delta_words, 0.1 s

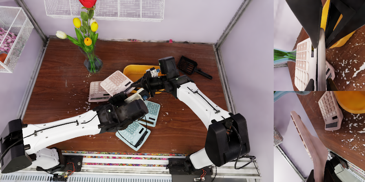R 1 654 341, -88 46 9, 38 82 -44, 15. L -46 649 293, -1 58 82, 46 73 -51, 20. Camera 840, 2 90 44, 100 -2 0

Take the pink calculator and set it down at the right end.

R left 1 up 2 tipaway 0 close 15 L down 1 tipaway 0 open 26
